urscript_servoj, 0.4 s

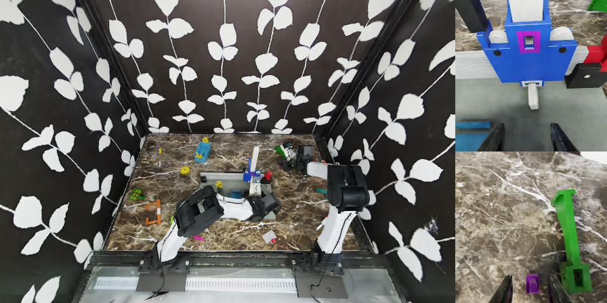R joints 1 114 65 2 -18 -18, 492 -250 51, 64 31 -70, 42 -91 -1, 32. L joints -66 121 72 -9 -50 -48, 301 -64 60, 83 -1 -55, -2 -100 -2, 43. Camera -124 59 883, 63 0 -77, 1 -100 1
servoj([0.0253, 1.9981, 1.1280, 0.0342, -0.3068, -0.3170]) # right
rq_move(167) # right
servoj([-1.1573, 2.1032, 1.2599, -0.1609, -0.8684, -0.8422]) # left
rq_move(136) # left

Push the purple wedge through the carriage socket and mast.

servoj([0.0250, 2.0039, 1.1282, 0.0399, -0.3008, -0.3148]) # right
rq_move(169) # right
rq_move(134) # left
